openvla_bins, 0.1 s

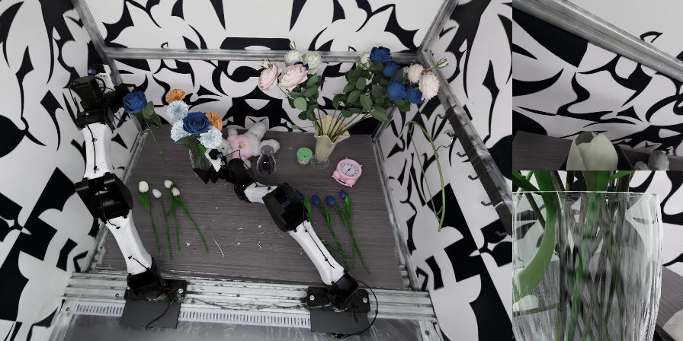R -223 -33 1114, -88 -38 28, 47 -73 50, 81. L -449 -295 965, 23 -62 75, 89 -18 -43, 21. Camera 997, 0 -57 -83

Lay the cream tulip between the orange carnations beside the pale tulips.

128 128 128 128 128 128 198 128 146 140 110 122 123 48
